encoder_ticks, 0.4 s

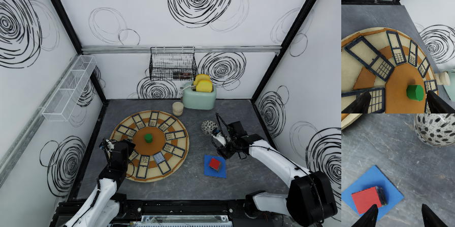R joints 17 74 48 -41 -4 -25, 273 -215 106, 35 15 -92, 65 -75 12, 63. L joints -11 45 17 -5 -19 -62, 280 314 132, 84 19 -51, 52 -55 66, 76. Camera -123 66 885, 64 0 -77, 0 -100 0
2242,2895,2589,1579,2003,1765,63,1917,2561,2239,1993,1831,1348,76

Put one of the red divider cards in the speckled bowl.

2345,3025,2712,1378,2034,1709,63,1994,2543,2314,1770,1913,1144,74
